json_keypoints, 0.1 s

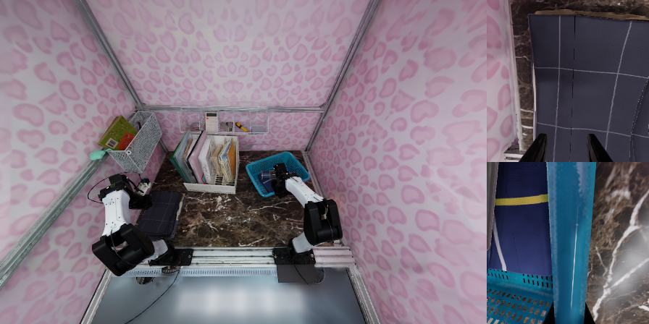R 319 -257 83, 27 0 -96, -89 -37 -25, 11. L 212 445 153, 23 8 -97, 0 -100 -8, 37. Camera -120 -58 884, 64 0 -76, -1 -100 -1
{"right": {"points": [286.8, -257.1, 199.0, 333.0, -251.3, 87.3, 304.9, -263.0, 79.5]}, "left": {"points": [184.6, 435.4, 269.4, 212.0, 416.2, 150.7, 212.0, 472.9, 155.1]}}

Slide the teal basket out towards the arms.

{"right": {"points": [270.7, -251.7, 201.6, 309.8, -249.4, 87.7, 291.7, -256.7, 83.2]}, "left": {"points": [184.5, 435.5, 269.4, 212.0, 415.9, 150.8, 212.0, 473.1, 155.2]}}
